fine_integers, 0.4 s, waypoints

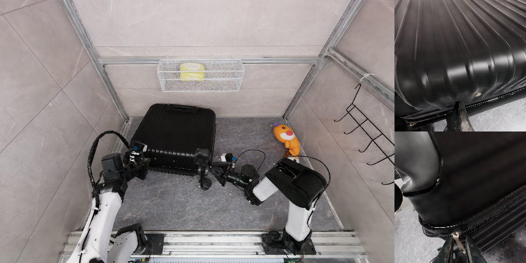R 298 -6 99, 46 88 -13, 79 -47 -39, 17. L 302 292 175, 76 -35 -54, -41 -91 1, 0. Camera -48 63 802, 64 0 -77, 0 -100 0
29847,-597,9891,-17515,-6188,-12032,1661,30221,29238,17475,25260,-5401,13782,0

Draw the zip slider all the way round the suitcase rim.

30126,-1315,8496,-16956,-9521,-10102,1564,30233,29235,17512,25252,-5411,13806,0
